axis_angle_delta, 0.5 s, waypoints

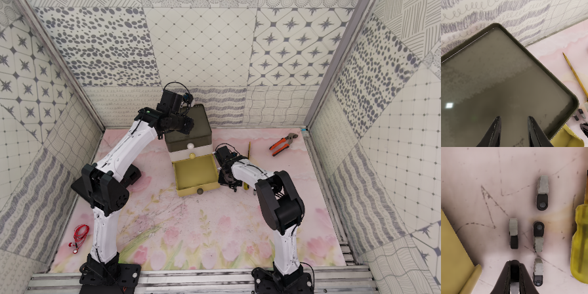R 380 -113 31, 27 -1 -96, -12 -99 -2, 11. L 522 72 253, 62 -28 -73, -40 -91 0, 31. Camera -91 -79 908, 61 2 -79, 4 -100 1

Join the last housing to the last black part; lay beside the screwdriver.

right position: -0.4 0.0 -1.5; rotation: -0.62 0.74 0.24 2.1; gripper: 0.0
left gripper: 3.2
